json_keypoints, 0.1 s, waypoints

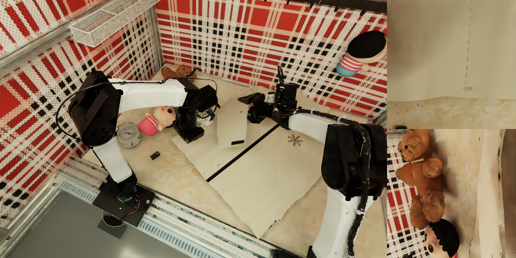R 473 27 126, 33 83 -46, -19 -42 -89, 60. L 242 171 98, -1 1 -100, -46 -89 -1, 0. Camera -116 -7 700, 55 24 -80, 40 -92 0
{"right": {"points": [432.9, -72.2, 180.4, 480.0, 43.6, 161.3, 465.1, 10.4, 90.2]}, "left": {"points": [243.9, 169.5, 218.0, 237.8, 162.4, 97.9, 247.1, 180.1, 98.1]}}

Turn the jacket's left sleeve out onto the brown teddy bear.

{"right": {"points": [435.8, -45.9, 213.0, 497.2, 64.3, 204.2, 482.1, 37.9, 130.4]}, "left": {"points": [218.5, 194.1, 248.2, 212.5, 186.2, 128.2, 222.1, 203.7, 128.3]}}
